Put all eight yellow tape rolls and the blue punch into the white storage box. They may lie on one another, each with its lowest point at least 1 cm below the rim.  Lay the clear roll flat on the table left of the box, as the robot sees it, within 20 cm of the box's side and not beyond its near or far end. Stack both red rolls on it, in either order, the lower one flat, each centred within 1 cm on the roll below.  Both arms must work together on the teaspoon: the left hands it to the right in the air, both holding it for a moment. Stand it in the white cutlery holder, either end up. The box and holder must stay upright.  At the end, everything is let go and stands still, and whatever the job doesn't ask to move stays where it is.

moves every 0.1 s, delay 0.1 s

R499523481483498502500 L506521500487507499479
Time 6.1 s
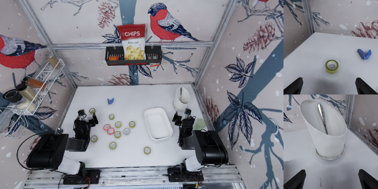C550 R569698374525526593596508472086 L399696370477522595597501524085

R497546461466496504500 L511541500474515498479
R498536437451495507500 L512548503459523496488
R499524420442495510500 L509544503450528495500
R503499423443495510500 L504531509449529495500
R506480424443495511500 L502527508449529495500
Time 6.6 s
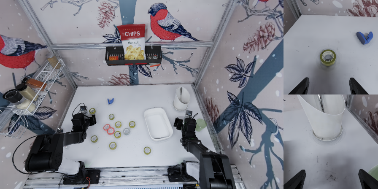C550 R570701363521556580596503473086 L398703378495555583600503504064

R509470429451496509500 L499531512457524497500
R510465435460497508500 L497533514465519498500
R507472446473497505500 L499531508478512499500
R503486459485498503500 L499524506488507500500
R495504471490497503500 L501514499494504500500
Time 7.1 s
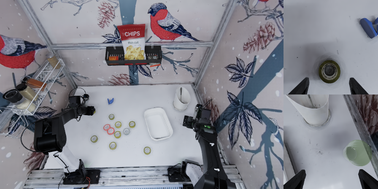C550 R577687350519578559596498471086 L395709388509579561599500485064

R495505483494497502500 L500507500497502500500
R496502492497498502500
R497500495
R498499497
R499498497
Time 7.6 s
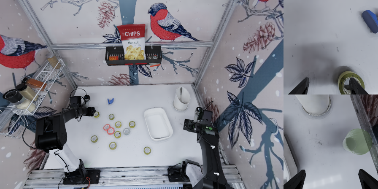C550 R576688345516583554596498473086 L395712388510581558599500484064

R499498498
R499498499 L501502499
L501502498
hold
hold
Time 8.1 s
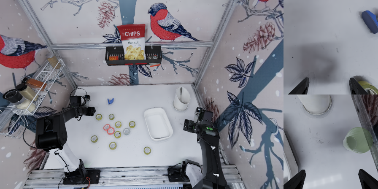C550 R576688344515583554596499474086 L395712388510581557598500483064

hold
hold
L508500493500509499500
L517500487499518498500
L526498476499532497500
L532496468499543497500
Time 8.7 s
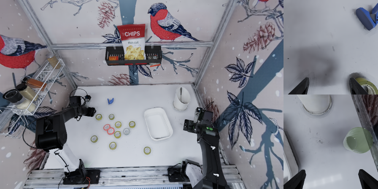C550 R576688344515583554596499474086 L398712387517582555596498473064

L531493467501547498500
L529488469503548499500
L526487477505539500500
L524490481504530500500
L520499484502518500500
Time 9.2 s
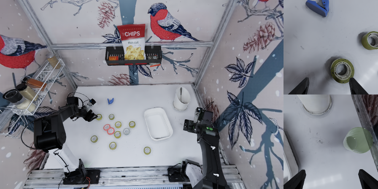C550 R576688344515583554596499474086 L405711378542581541572498431064

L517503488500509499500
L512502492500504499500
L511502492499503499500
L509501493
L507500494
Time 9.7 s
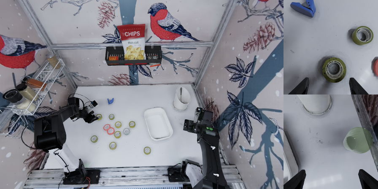C550 R576688344515583554596499474086 L408712376545581538566499425064

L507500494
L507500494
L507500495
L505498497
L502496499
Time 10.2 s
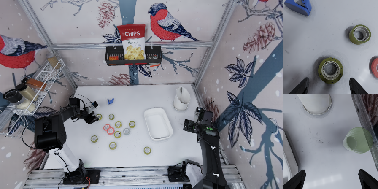C550 R576688344515583554596499474086 L409713374546582536565497424064

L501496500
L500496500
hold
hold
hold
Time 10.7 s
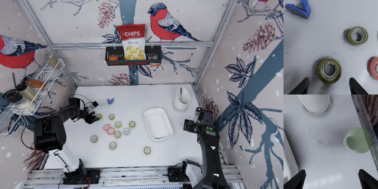C550 R576688344515583554596499474086 L410712374546581537564498423064

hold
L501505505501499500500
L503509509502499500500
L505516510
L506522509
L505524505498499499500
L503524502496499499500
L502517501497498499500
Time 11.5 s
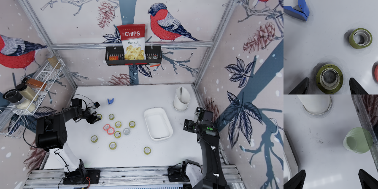C550 R576688344515583554596499474086 L412715376546580538563500423064

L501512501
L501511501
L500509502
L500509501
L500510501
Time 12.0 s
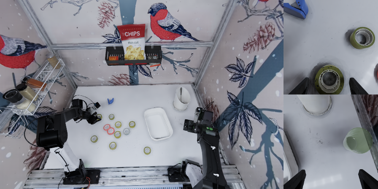C550 R576688344516583554596499474086 L412716376546580538564500423064

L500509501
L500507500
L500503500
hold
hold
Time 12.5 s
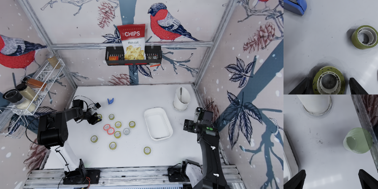C550 R576688344516583554596499474086 L412719377547580537565498424064

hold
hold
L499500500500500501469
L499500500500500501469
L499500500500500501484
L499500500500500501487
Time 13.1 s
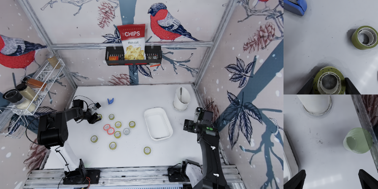C550 R576688344516583554596499474086 L412718377547580537565498424047

L499500500500500501487
L499500500500500501487
L499493496498499501490
L498486493497498500490
L516474494497496501490
L533462497499495501490
L557458501502495501490
L569461503503494501490
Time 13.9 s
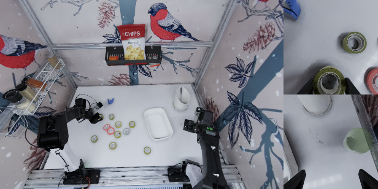C550 R576688344516583554596499474086 L419714375545582535565497424047

L573471502501493500490
L573477503500492500490
L572476506501492500490
L573470511504492499490
L573472512503492499490
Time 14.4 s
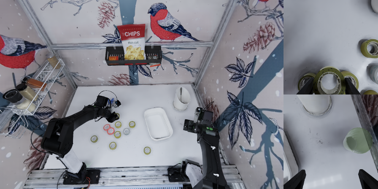C550 R576688344516583554596499474086 L453705372544583533563498422047

L573479509501492500490
L572483507499492501490
L572484504499493501490
L571483504499493502490
L571483503499494502490
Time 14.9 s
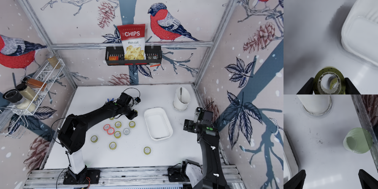C550 R576688344516583554596499474086 L490697372544583535563499422047

L573485505500494501490
L575488505501495500490
L570505507502496498490
L564521509502496497490
L541540508502496498490
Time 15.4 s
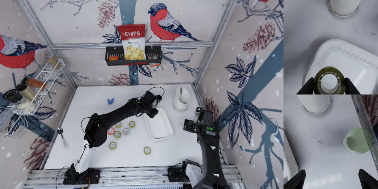C550 R576688344516583554596499474086 L524696373547580536562499421047

L525549509502497498490
L509544509502497498490
L504536509503497498490
L502525509502497498490
L501518508502498499490
